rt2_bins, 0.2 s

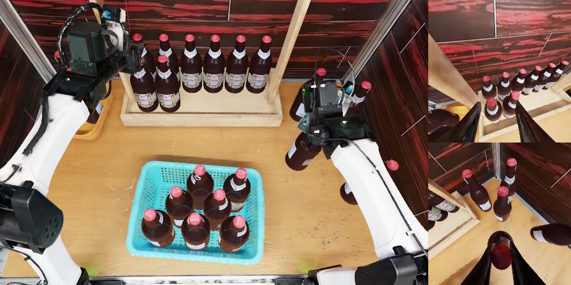R 382 -323 256, 55 -41 -72, -62 -78 -2, 29. L 567 180 341, 91 -24 -35, -25 -97 1, 56. Camera -7 -12 867, 48 -4 -88, -1 -100 3

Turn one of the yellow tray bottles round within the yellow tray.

0 127 136 128 124 129 122 255 125 145 125 129 130 125 102
